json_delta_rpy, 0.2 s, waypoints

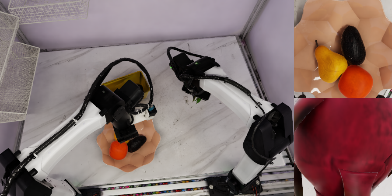R 342 -216 161, 28 -40 -87, -59 -79 17, 38. L 207 80 173, 3 -12 -99, -97 -26 0, 67. Camera -40 24 869, 46 -3 -89, -8 -100 -1

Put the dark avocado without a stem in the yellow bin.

{"right": {"position": {"x": -0.1, "y": 0.2, "z": -0.2}, "rotation": {"roll": 0.1, "pitch": 0.1, "yaw": 0.0}, "grip": 0.29}, "left": {"position": {"x": -11.1, "y": 4.4, "z": 3.6}, "rotation": {"roll": -0.2, "pitch": -0.3, "yaw": 1.2}, "grip": 0.74}}
